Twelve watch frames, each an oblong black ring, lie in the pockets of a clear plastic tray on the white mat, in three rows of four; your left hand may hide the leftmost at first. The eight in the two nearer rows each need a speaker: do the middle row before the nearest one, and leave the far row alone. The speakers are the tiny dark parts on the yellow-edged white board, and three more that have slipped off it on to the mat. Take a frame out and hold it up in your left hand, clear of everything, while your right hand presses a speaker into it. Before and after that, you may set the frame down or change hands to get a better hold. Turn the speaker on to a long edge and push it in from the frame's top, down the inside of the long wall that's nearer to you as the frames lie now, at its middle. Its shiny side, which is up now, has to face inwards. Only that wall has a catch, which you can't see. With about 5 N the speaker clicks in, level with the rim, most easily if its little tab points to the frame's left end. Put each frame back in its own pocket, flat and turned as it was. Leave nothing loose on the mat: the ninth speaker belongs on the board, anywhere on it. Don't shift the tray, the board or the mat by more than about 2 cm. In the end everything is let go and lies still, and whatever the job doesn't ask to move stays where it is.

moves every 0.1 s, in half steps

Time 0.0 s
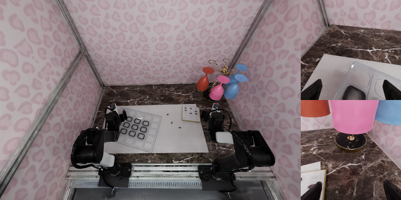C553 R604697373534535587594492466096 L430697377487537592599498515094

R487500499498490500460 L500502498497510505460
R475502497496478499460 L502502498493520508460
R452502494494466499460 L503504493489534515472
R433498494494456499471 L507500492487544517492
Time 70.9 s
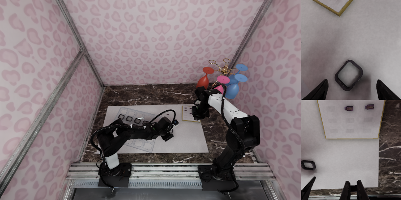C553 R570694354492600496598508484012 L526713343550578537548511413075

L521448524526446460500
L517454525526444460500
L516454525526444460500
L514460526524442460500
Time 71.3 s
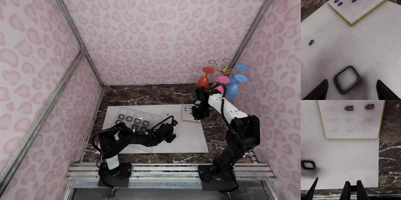C553 R570694354492600496598508484012 L529711343549567556568511427075

L507472525523442463500
L499482523521442465500
L492482522521442465500
L490478522521442465500
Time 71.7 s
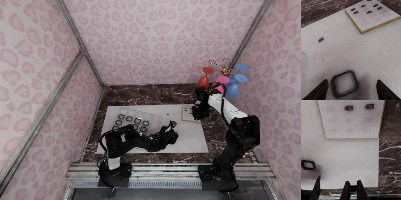C553 R570694354492600496598508484012 L530711343542556571584506446075

L490476520521442465500
L490474520520446467500
L496470519520450467500
L496478519515464476500
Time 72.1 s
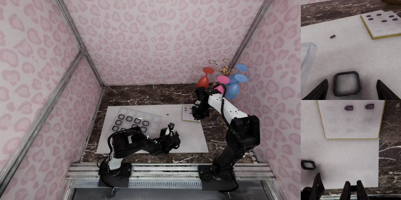C553 R570694354492600496598508484012 L529712344530548583594500466075

L495492515511474485500
L493494514509484492500
L496498509507490496500
L500498508506492499500
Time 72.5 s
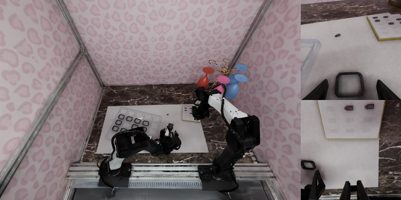C553 R570694354492600496598508484012 L527714345525546585596499472075

L499500506506494499500
L499504506506494501500
L499502506506494501500
L499500506506494499500
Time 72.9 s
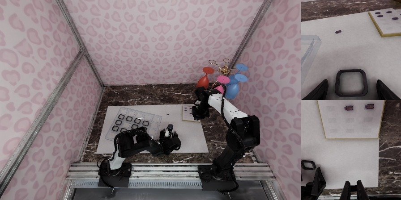C553 R570694354492600496598508484012 L526717345524547585596502472075

L501496506506496499500
L501496506506496499500
L501496504504496499500
L501494504504496501500
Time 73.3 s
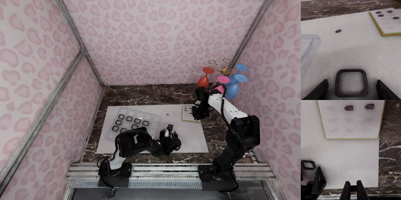C553 R570694354492600496598508484012 L526718345524547585596501473075

L501494504
L501494504
L499494504
L499494504
L498494502
L500496502
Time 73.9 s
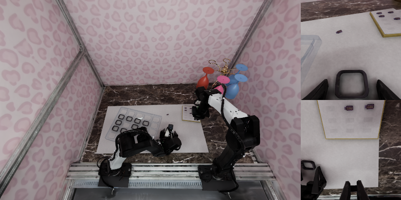C553 R570694354492600496598508484012 L527718345522546586596502474075

hold
hold
hold
hold
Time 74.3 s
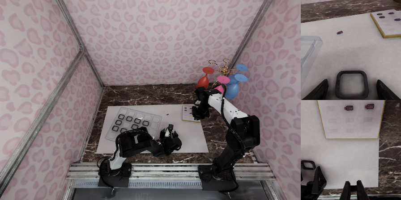C553 R570694354492600496598508484012 L526717345522545587597502475075

L500498500500500498460
L500500500500500498460
L500500500500500498460
L500498500500500498460
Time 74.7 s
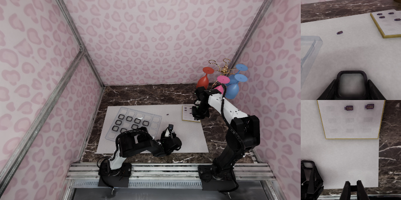C553 R570694354492600496598508484012 L526717345522545587597502475048

L500498500500500500460
L500500500500500500460
L500476500
L500454500
L501428514510500498490
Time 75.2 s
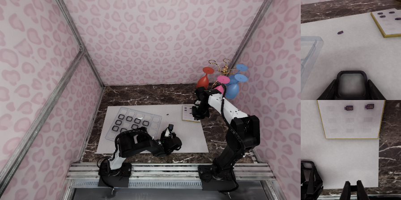C553 R570694354492600496598508484012 L526716345521546586597504474048

L506404529522498495490
L507416531522498495490
R485496507 L509426551530496498490
R470492512500500502490 L509428572538496496490
